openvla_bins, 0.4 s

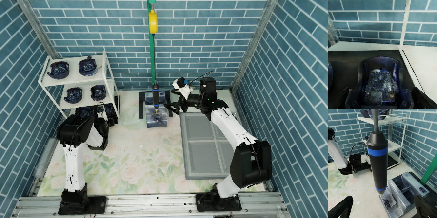R 29 -49 795, -90 -11 43, 37 -71 60, 92. L -359 26 1064, -16 -65 74, 99 -12 11, 92. Camera 896, 1 -62 -78

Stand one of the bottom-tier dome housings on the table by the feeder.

128 128 128 128 128 128 255 128 129 128 127 128 127 226
